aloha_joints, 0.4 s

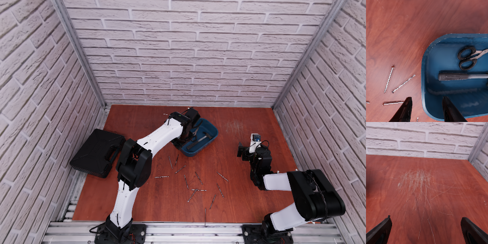R joints 6 89 20 49 10 -1, 389 -298 93, 93 -9 -35, -7 -99 9, 89. L joints -36 121 107 -65 -10 -75, 388 62 107, 25 3 -97, 64 -76 14, 39. Camera -106 74 887, 63 -2 -78, 0 -100 3
[-0.621, 2.109, 1.863, -1.126, -0.172, -1.316, 0.44, 0.102, 1.561, 0.358, 0.859, 0.182, -0.022, 1.00]

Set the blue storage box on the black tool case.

[-0.620, 2.119, 1.869, -1.143, -0.176, -1.320, 0.45, 0.102, 1.561, 0.358, 0.859, 0.182, -0.022, 1.00]
